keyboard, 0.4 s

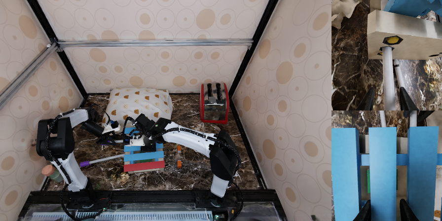R -108 714 367, -37 91 16, -10 -21 97, 41. L -286 782 431, 67 72 -15, 5 -25 -97, 36. Camera 866, 0 76 64, 100 0 0

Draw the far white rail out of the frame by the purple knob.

R> a1 f1 x1 L> d2 i2 q1 j1 x5
